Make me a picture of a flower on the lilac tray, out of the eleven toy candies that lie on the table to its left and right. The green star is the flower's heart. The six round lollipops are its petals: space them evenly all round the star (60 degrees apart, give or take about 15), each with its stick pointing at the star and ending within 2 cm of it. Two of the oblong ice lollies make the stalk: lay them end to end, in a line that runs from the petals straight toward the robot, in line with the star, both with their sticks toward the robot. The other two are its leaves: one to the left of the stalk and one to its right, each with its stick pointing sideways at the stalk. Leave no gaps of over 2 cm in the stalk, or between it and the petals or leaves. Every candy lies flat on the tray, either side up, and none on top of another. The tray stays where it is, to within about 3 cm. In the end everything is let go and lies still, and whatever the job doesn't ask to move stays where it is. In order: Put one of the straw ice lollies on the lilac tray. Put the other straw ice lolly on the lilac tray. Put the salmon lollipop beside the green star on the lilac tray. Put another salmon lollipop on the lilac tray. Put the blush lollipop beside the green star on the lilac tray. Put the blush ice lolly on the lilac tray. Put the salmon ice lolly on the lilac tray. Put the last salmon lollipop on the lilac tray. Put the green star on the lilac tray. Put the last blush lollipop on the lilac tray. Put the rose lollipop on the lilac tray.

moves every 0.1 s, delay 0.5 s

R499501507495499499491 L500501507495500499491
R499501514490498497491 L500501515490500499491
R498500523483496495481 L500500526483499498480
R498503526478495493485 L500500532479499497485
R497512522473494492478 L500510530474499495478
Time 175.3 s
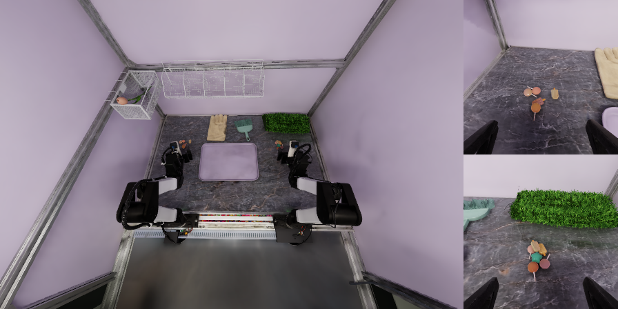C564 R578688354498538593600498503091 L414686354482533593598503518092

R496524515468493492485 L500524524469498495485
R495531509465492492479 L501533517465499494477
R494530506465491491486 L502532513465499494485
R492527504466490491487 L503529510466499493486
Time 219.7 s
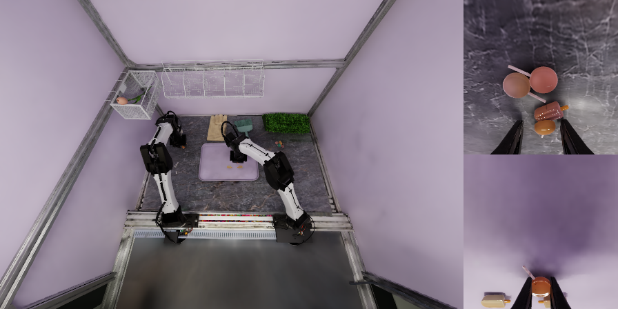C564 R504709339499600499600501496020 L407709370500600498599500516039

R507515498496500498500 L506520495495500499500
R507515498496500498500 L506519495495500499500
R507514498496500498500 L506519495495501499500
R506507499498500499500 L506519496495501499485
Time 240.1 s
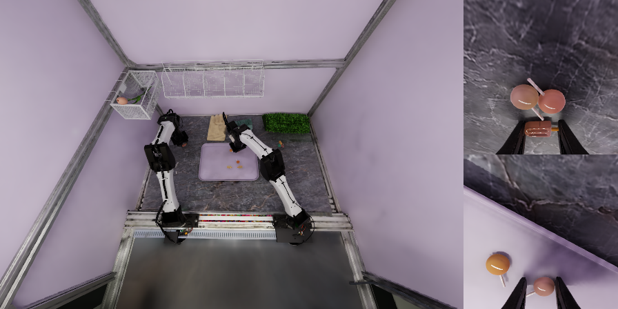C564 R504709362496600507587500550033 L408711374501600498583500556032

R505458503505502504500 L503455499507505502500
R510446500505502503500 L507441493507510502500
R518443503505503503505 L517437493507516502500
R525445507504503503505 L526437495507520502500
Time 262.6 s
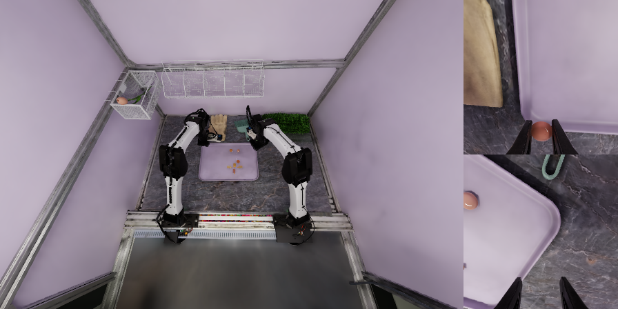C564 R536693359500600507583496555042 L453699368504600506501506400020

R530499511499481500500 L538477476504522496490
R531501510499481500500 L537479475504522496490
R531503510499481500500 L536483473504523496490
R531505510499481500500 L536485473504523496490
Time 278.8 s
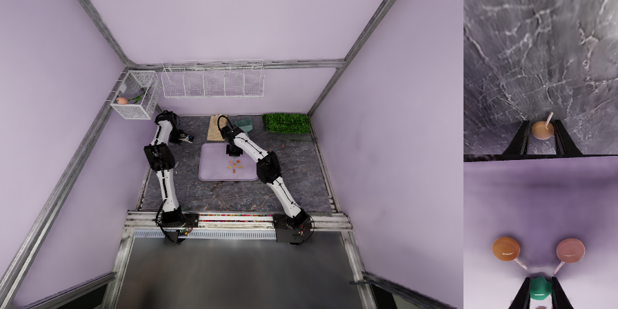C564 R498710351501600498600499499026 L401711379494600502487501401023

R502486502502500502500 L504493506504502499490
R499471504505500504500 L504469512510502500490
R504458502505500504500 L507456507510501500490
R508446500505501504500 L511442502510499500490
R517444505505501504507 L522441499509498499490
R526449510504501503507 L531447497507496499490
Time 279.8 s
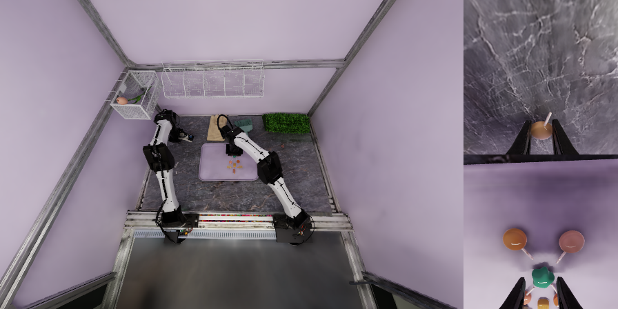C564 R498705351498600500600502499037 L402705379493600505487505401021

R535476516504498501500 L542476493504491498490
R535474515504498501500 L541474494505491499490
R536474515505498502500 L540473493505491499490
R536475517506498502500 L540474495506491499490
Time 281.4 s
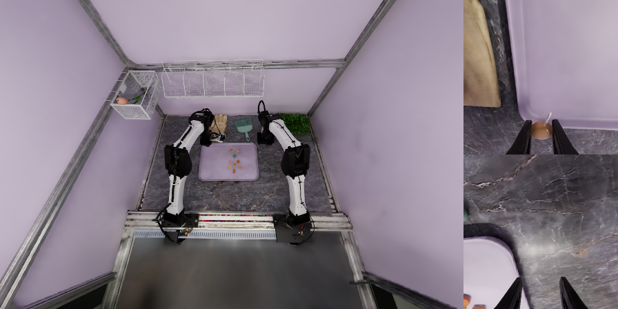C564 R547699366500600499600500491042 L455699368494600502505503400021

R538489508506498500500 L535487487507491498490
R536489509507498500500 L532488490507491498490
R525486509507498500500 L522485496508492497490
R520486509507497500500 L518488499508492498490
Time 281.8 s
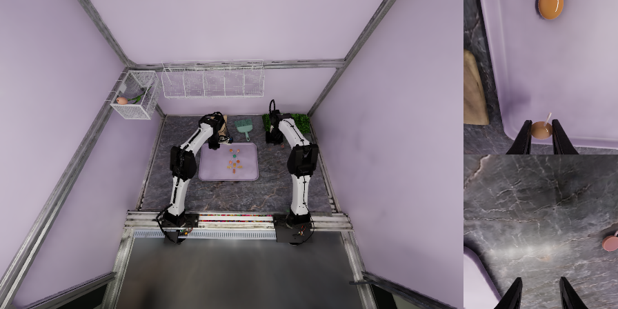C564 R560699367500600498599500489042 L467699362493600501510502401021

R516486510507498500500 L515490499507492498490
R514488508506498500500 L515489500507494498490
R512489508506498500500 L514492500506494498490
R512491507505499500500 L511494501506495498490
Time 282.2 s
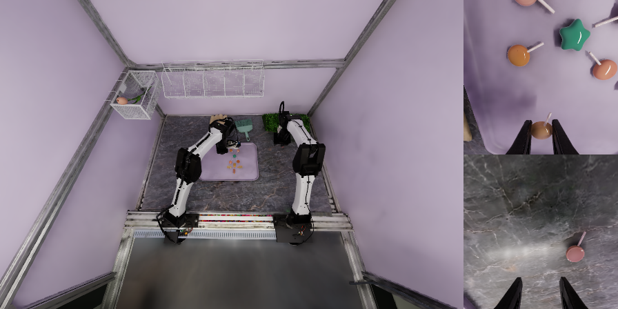C564 R572703367500600498599499488042 L479701355492600501515502401021

R511491507505499500500 L508495502505495498490
R507490507505499500500 L506494503505496498490
R505493507504499501500 L506494505505496498490
R504494507504499501500 L506497505505496499490
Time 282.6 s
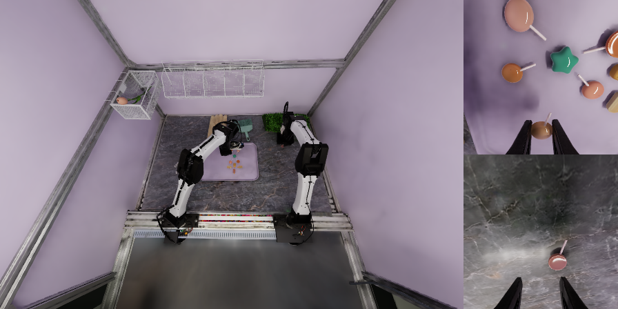C564 R577704368501600499599499489042 L483703353492600503521504402021

R505497507503500500500 L506499504504496499490
R504497506 L506500504504497499490
R503497505 L504500503503497499490
R503497504 L503500503503498500490
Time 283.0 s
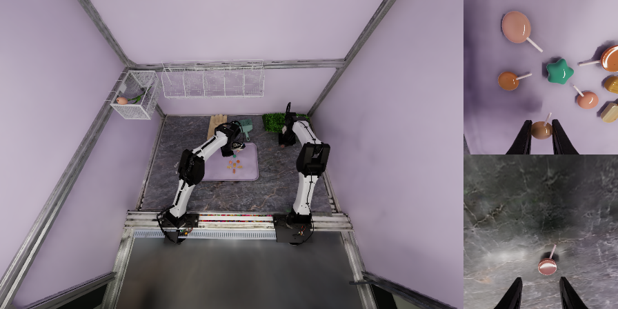C564 R580705368501600500599499488042 L485704352493600503524505403021

R502497504 L502500502
R503497504 L502500502
R503497504 L502499502
R502497503 L501499502
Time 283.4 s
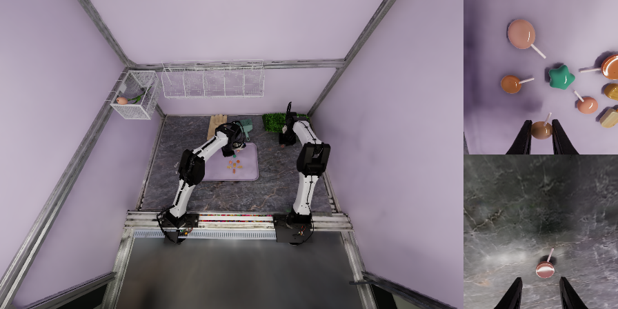C564 R580705369501600502599500488042 L486704353493600505527507404021

R501497503 L501498502
R500498503 L500497502
R500498503 L500497501
R500498503 L501497501
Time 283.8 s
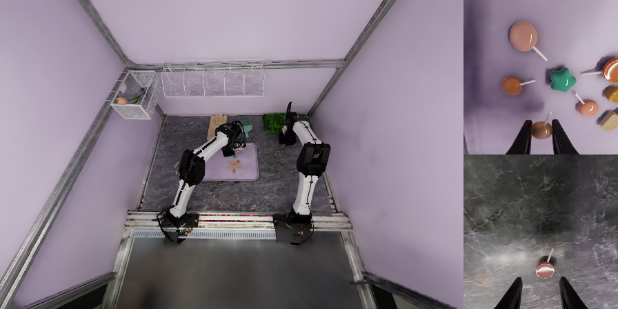C564 R580705369501600502599500488042 L487704353493600506528507404021

R500499502 L501497500
L500497500
L500497500
L500497500
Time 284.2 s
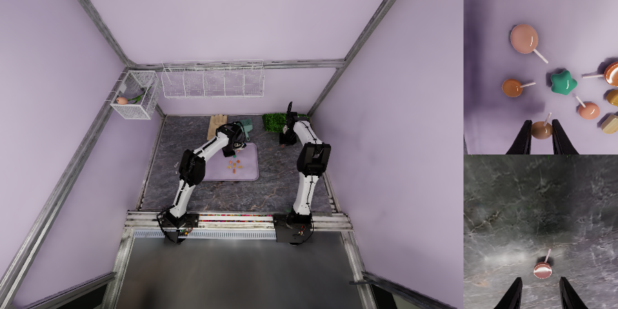C564 R581705370501600502599500488042 L487704353493600506529508404021

L500497500
L500497500
L500497500
L500497500
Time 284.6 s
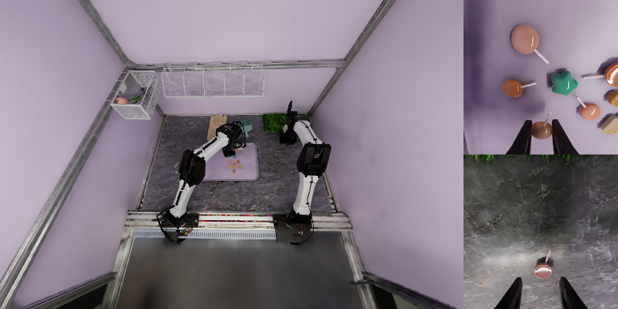C564 R581704370501600503599500488042 L487704353493600507529508405021

L500497500
L500497500
L500497500
L500498500
L500498500
L500498500
L500498500
R501506499 L501503499499501500490
R502511499499500501500 L502507498498503501490
R502515499 L501511498498503501490
R502518498497500501500 L500515497497502502490
R500518497496500501500 L499518497496502502490
R499515496497500501500 L499521497496502503490
R498510497498499501500 L498522496496502503490
R498507498 L498524496495502503490
R498509498498499501500 L498526496495502503490
R498511497 L498527496495502503490
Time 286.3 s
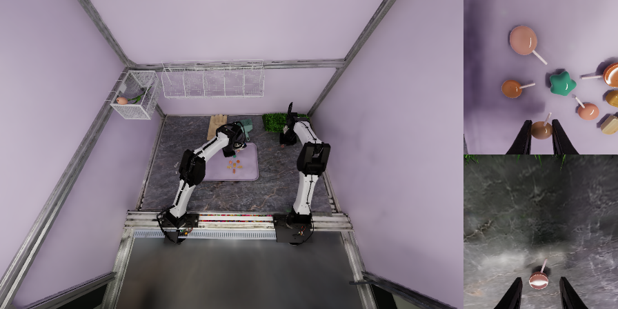C564 R582708371501600502599499488042 L487704353493600507528508404021

R498514496497499501500 L498528496494502503490
R498516496496500501500 L497529495494502504490
R498518495496500501500 L497529495494501504490
R498520494495500501500 L497527495495501503490
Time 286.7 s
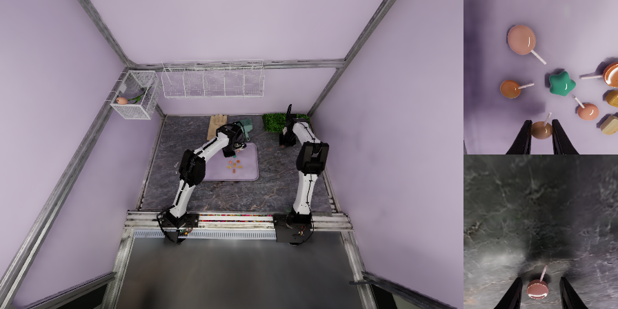C564 R582710370501600500599499488042 L487705353493600506528508404021

R498520494496500501500 L498524496495501503490
R499520494496500501500 L498522497496501503490
R498520494496500501500 L498521497496501502490
R499520494496500501500 L499520497496501502490
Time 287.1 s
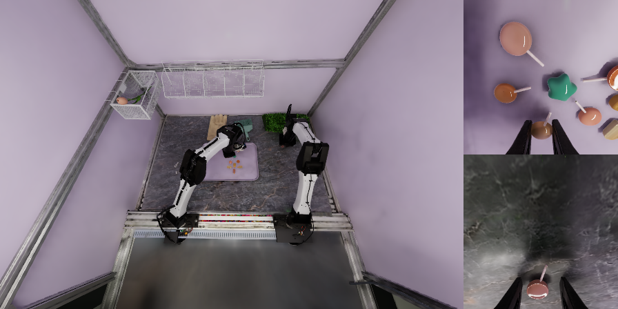C564 R582710370501600500599499488042 L487707352492600505528507404021

R499520494496500501500 L499520497496501502490
R499520494496500501500 L499520497496501502490
R499520494496500500500 L499517498497501502490
R499520494496500500500 L499515498497501502490
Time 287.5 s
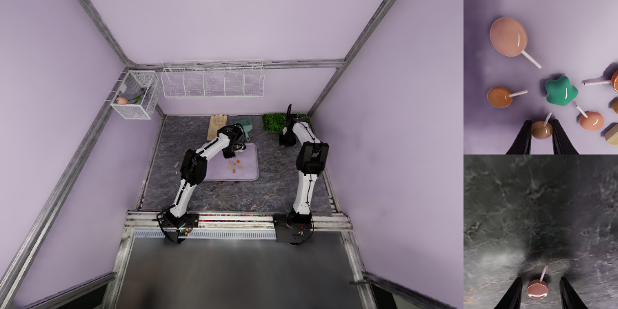C564 R582710370501600500599499488042 L487709352491600504528506404021

R498520494496500501500 L499515498497501502490
R498520494496500501484 L500507500499501500490
R498520494496499501484 L502499502501501499490
R498519494495499501480 L502499502501501499514
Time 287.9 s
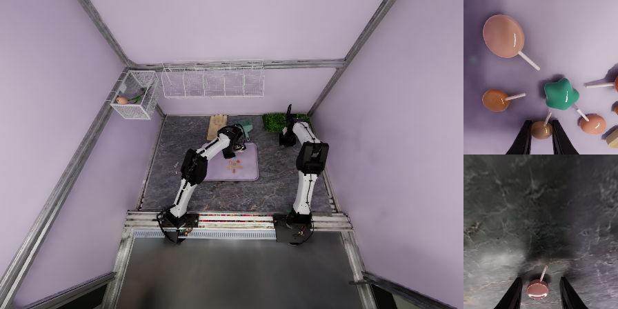C564 R582710370501600500599499488042 L486710352490599503527505404021

R497519493495500501488 L501500501501501499510
R497519493495500501494 L502500501500501499507
R498519493495500501495 L502500498
R498519493495500501495 L502500498
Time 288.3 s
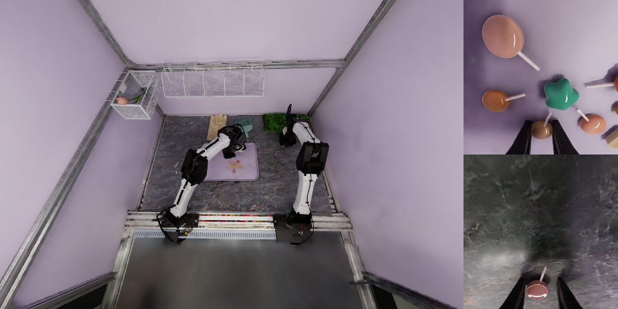C564 R583710370501600500599499488031 L486710352490599502527505404021

R497519493495500501495 L502500498
R498495499501500501505 L504486501502500497500
R498471505507500500500 L505472503505500495500
R495458499507495500500 L501467502505500495500
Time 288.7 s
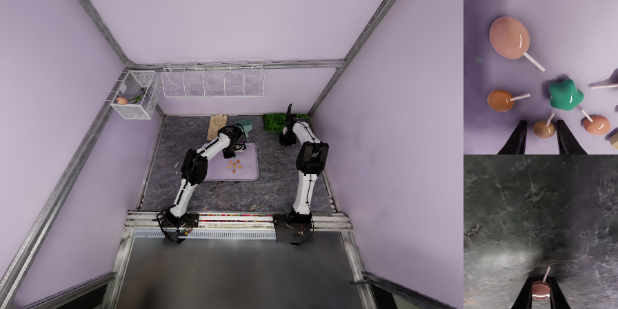C564 R583710371501600500599499488020 L486709353490599504527507404031

R492446493507491500500 L497462501505500495500
R492447493506490500500 L496463501505500496500
R483455492504485500500 L486464502503500497500
R473467490502480500500 L476468502
R462476490500475500500 L466470501
R456476491501472500500 L461469501500499499500
R455475492502471500500 L463468501
R457475494504472500500 L467470500
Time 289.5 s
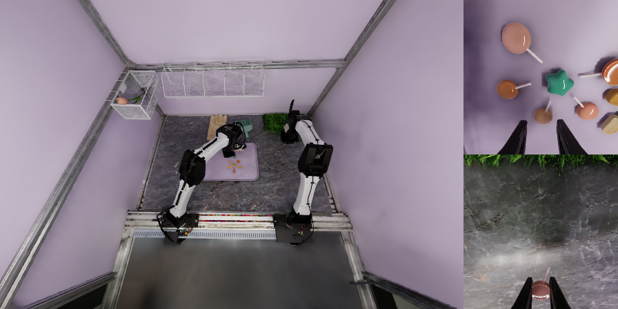C564 R583701371501600506600499494020 L487704353493600506526508404031

R459475494504472500500 L468473498501500498500
R460475494504472501500 L468476498
R460476493504472501500 L468478499501500498500
R460476492504472501500 L467480498
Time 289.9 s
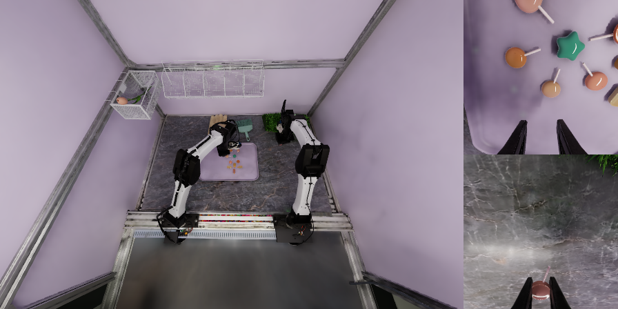C564 R573699368501600503599499517020 L478701353493600504526506404031

R460476491504472501500 L469481498501501497500
R459476490504472501500 L470482499502501497500
R459476489504472501500 L471482500503501497500
R460477488504472502500 L471483499503501497500
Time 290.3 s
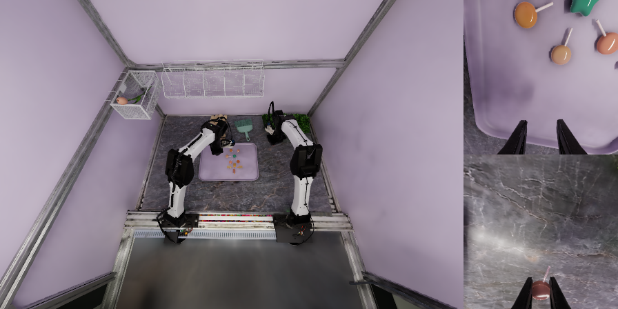C564 R560699367500600503590499543020 L468697353493600502527504404031

R461478487503472502500 L472483498503501497500
R461478486503472502500 L472483498503500497500
R460480485503472502500 L472483497504500497500
R460483484503472502500 L472483496504500497500
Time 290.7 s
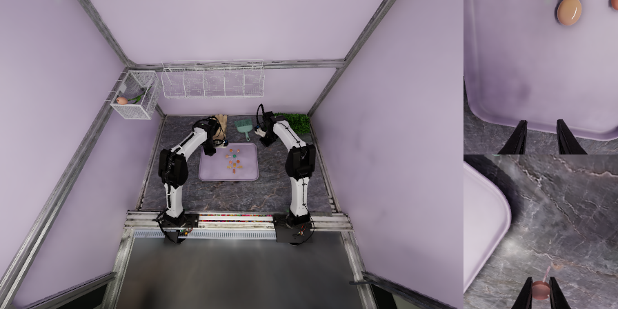C564 R549698365500600503575498566020 L458697351493600499527501404031

R460487483502472502500 L472483495504501497500
R460490483502472502500 L473484495504501497500
R460494484502472502500 L473485493504501497500
R461497485501473502500 L475486492503501497500
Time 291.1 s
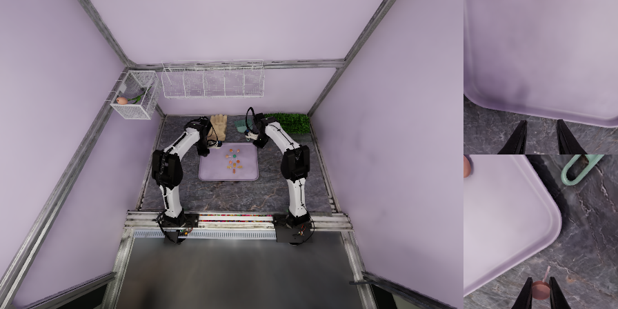C564 R537698362499600503555498584020 L449696350495600497527499404031

R470498490501480502500 L482485495504501498500
R474502492501481502500 L485485497504501498500
R479506492500482502500 L486486496504500498500
R480508492500482502500 L485486495504500498500
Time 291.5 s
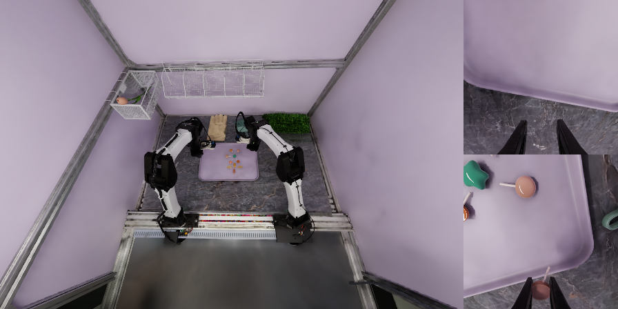C564 R526697357499600503530497595020 L440696347496600496527497404031

R480509492499481501500 L486486495504499498500
R482509492499481501500 L490486497504500498500
R484509492499482501500 L492486498504500498500
R487504494499486502500 L494487499504500499500
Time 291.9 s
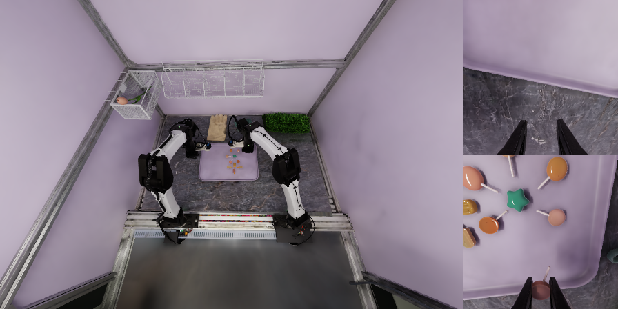C564 R517697355498600505509496600020 L435696345497600495526496403031

R488503495500487502500 L494487499504499499500
R488505495499487502500 L495487499504499499500
R488508495499486501500 L495487499504499499500
R489508494499488501500 L495487499504499499500
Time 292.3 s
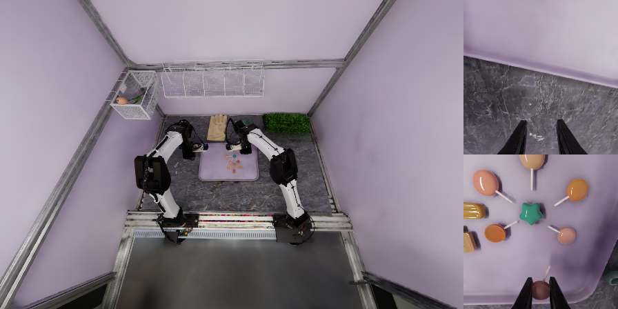C564 R513701354498600504492496600020 L431695343498600495526496403031

R490504494499491501500 L496487500504499499500
R491500494499494502500 L496487500504499499500
R492500494499496502500 L496487501504498499500
R493500494498497502500 L496487501504498499500
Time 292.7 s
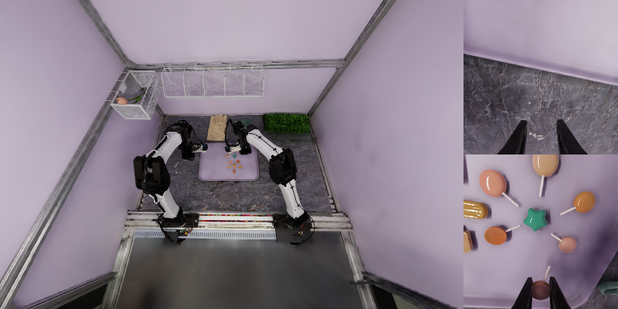C564 R512702354497600505481495598020 L430695343498600495525495403031

R493500493498498502500 L497488501504499499500
R494500493 L499493500
R496500494
R498500496 L500502499
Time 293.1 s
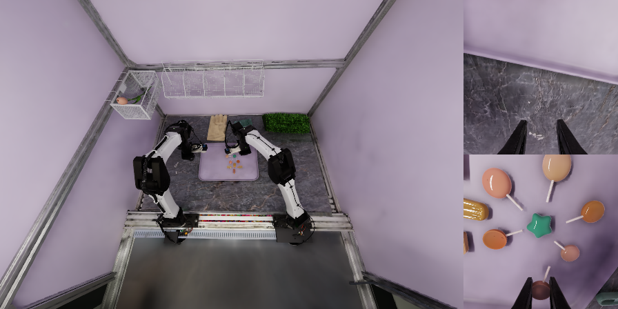C564 R511703354497600505474495596020 L430695343498600495525496403031

R501500498
R502500499
R502500499
R502500499
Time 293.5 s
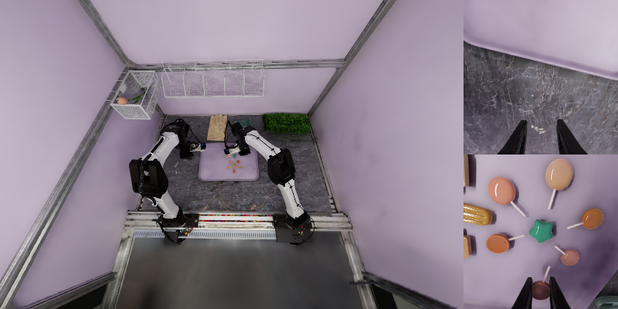C564 R509703353495600504472495596020 L429692343499600499526499403031

R502500499
R502500499
R502500499
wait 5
R501504499499500499500
R500509496498500498500
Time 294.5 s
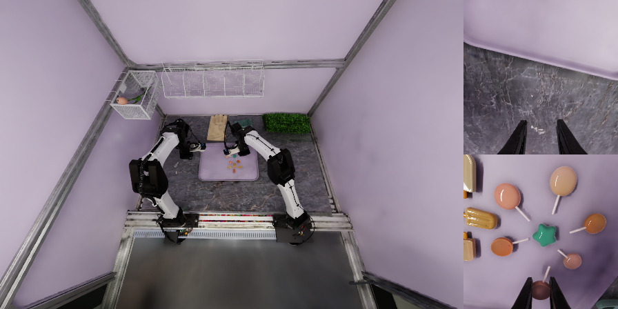C564 R509704352495600503472496596020 L429692343500600499526499403031

R500513495497499497500
R501517494496499497500
R501518493496499496500
R500517494497499497500
R500514495497499497500
R499513496498499498500
R499512497498499498500
R499511497
R499511497498499498500
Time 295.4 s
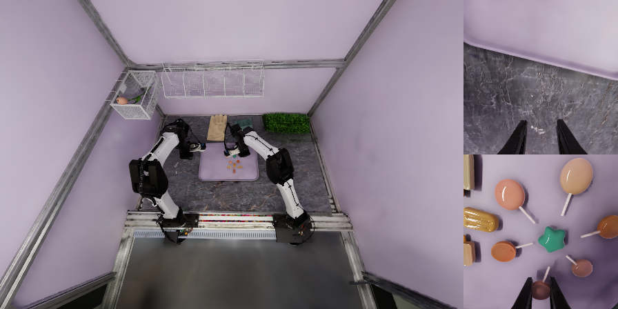C564 R510707351497600500472499596020 L429692343500600499526499403031

R499512497
R499513497498499498500
R499515497497499498500
R499515497498499498500
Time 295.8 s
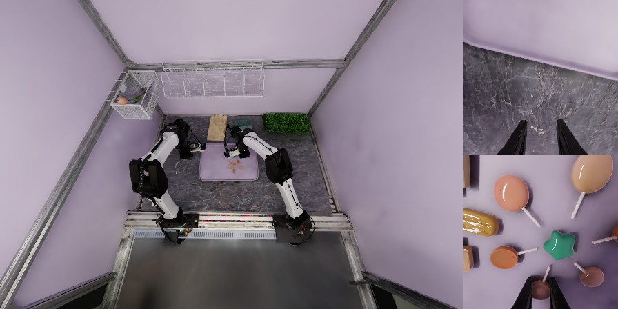C564 R510709350498600498472502596020 L429692343500600499526499403031

R499515497498499498500
R499515497498499498500
R499515497498499498500
R499515497498499498500
R499514497498499498500
R499514497498499498500
R499514497498499498500
R498507499499499499500
R497500500501499500500
R497500500501499500514
R497501500501499500514
R497501501501500500509
R496501504
R495501505
R495501506503500501500
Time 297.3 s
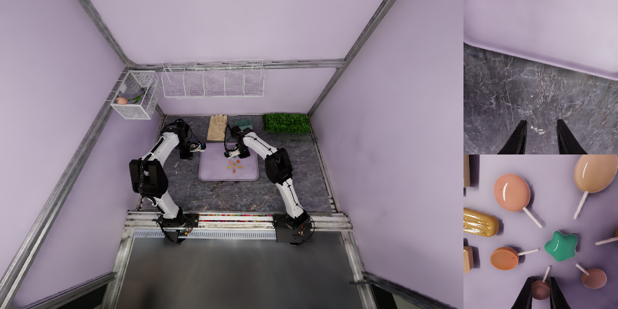C564 R510710350499600497472503596022 L429692343499600499526499403031

R493486509506500503500
R491471511509500505500
R491450507508504503500
R492430502506509502500
R497412494505513500500
R502431490504511499500
R512435479500512496500
R513454482499530497500
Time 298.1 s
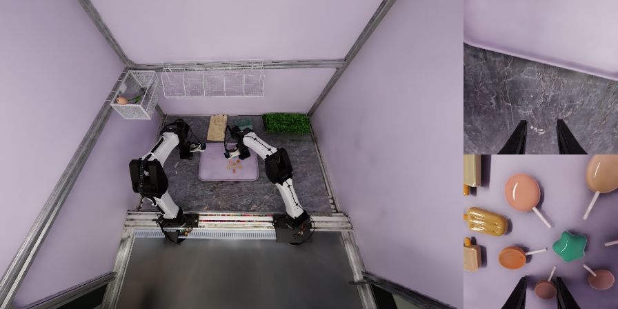C564 R511709349500600495472504596033 L429692343499600499526499403031

R509464489501548498500
R506477494502541499500
R504480497503528499500
R502480500504515500500
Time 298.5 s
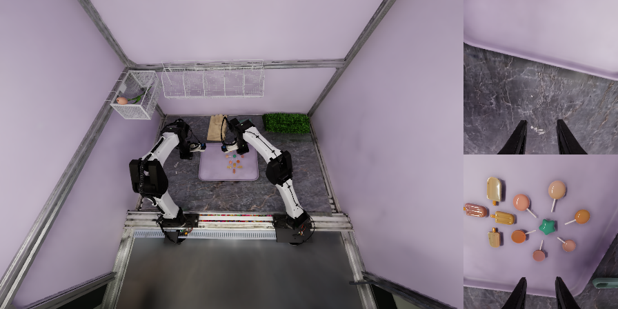C564 R508692349498600499480500598033 L429692343499600499526499403031

R501480501505508501500
R500480502506504501500
R499481503506503501500
R499481503506501502500
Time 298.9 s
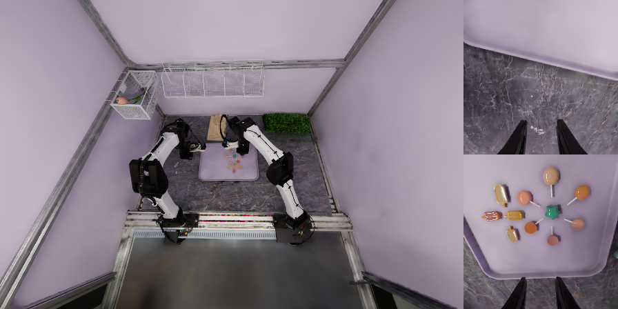C564 R510686346501600496513504599033 L429692343499600499526499403031

R499484502505500502500
R500489502503500502500
R500496502
R499503502
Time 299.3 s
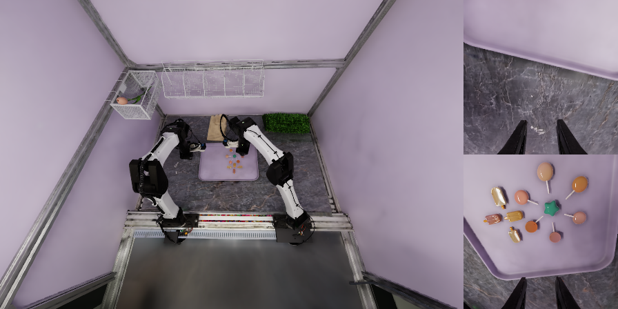C564 R511686345502600495522504597033 L429692343499600499526499403031

R499505501
R499505501
R500506501
R500506501
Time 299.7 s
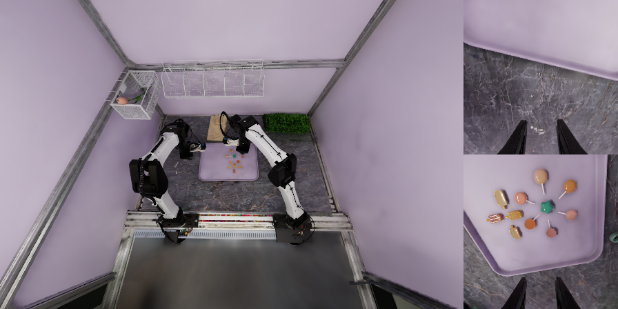C564 R511680345500600500523500597033 L429692343499600499526499403031

R500506501
R500506501
R500505501
R500505501
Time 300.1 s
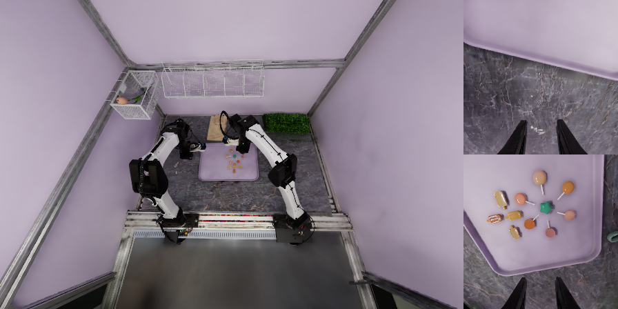C564 R510680345500600500523500597033 L429692343499600499526499403031

R500505501
R500503500
hold
hold
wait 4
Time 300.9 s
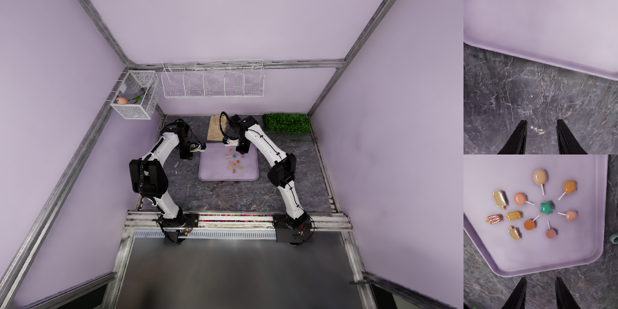C564 R510681345500600500523500597033 L429692343499600499526499403031

hold
hold
hold
hold
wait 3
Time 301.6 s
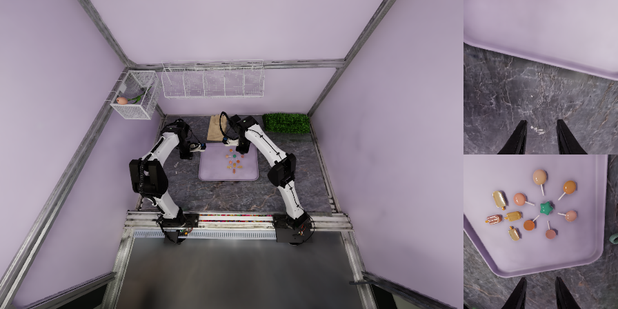C564 R510681345500600500523500597033 L429692343499600499526499403031

done
